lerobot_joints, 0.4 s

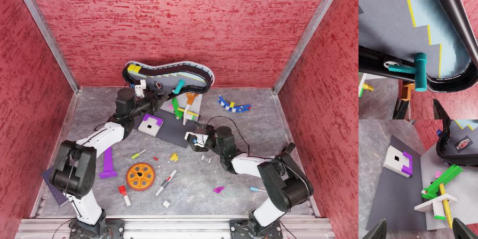R joints 26 94 36 39 -19 -52, 372 -68 135, 67 67 -32, 66 -32 68, 77. L joints -18 102 67 30 35 -80, 465 53 277, 59 -80 -7, -6 -13 99, 28. Camera -132 21 962, 57 -3 -82, -1 -100 3
{"right_j1.pos": 26.3, "right_j2.pos": 94.0, "right_j3.pos": 35.6, "right_j4.pos": 38.8, "right_j5.pos": -18.8, "right_j6.pos": -51.7, "right_grip.pos": 84, "left_j1.pos": -17.6, "left_j2.pos": 101.6, "left_j3.pos": 67.1, "left_j4.pos": 29.8, "left_j5.pos": 34.9, "left_j6.pos": -80.3, "left_grip.pos": 31}

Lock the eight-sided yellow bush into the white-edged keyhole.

{"right_j1.pos": 29.9, "right_j2.pos": 92.6, "right_j3.pos": 32.2, "right_j4.pos": 32.4, "right_j5.pos": -23.0, "right_j6.pos": -33.3, "right_grip.pos": 84, "left_j1.pos": -17.6, "left_j2.pos": 101.6, "left_j3.pos": 67.1, "left_j4.pos": 29.8, "left_j5.pos": 34.9, "left_j6.pos": -80.3, "left_grip.pos": 30}
